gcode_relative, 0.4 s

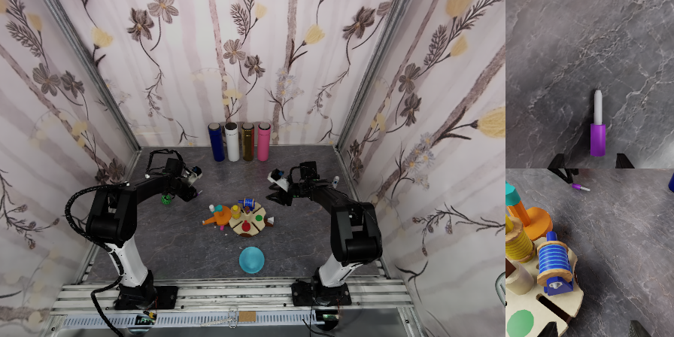R 348 -145 132, 26 81 -52, 95 -31 -2, 47. L 415 209 36, 36 -25 -90, -61 -79 -2, 35. Camera -141 -59 877, 64 -1 -77, -2 -100 0

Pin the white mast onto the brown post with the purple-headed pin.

T1 G91 G1 X0.0 Y0.0 Z0.0 A0.0 B0.0 C0.0 S47.3
T2 G91 G1 X1.4 Y-0.9 Z-3.2 A0.0 B0.0 C0.0 S35.0
